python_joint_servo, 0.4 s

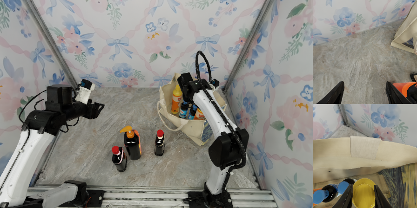R joints 19 105 109 -78 46 69, 398 -301 258, 39 -62 -68, -84 -54 1, 31. L joints -8 66 80 -50 10 8, 323 226 326, 75 -29 -59, -37 -93 -2, 65. Camera -112 -52 856, 64 1 -77, 1 -100 0
right.servo_j([0.326, 1.830, 1.897, -1.365, 0.796, 1.196])
right.gripper.move(0.031)
left.servo_j([-0.142, 1.147, 1.391, -0.872, 0.172, 0.141])
left.gripper.move(0.065)

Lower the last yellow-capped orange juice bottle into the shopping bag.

right.servo_j([0.320, 1.784, 1.742, -1.331, 0.869, 1.225])
right.gripper.move(0.000)
